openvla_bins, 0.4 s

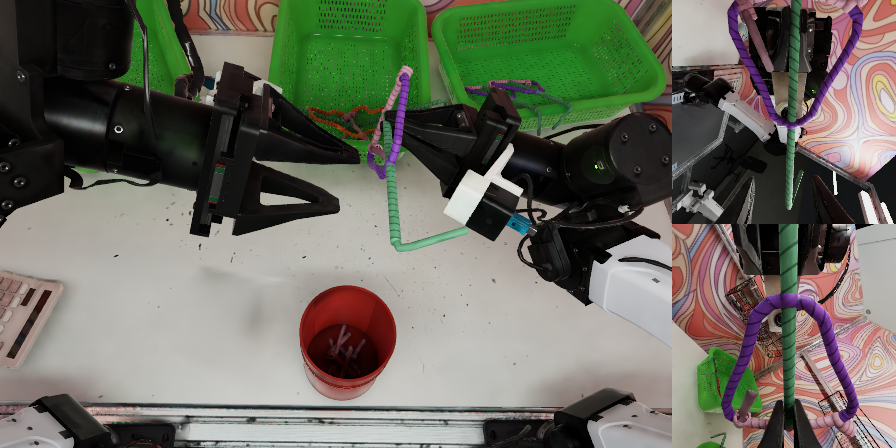R 56 -90 431, -95 -27 -15, 30 -73 -61, 7. L -4 -33 342, 94 19 27, 32 -75 -58, 38. Camera 690, 3 -45 -89

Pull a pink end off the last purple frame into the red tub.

128 128 128 128 128 128 11 128 128 128 128 129 128 107
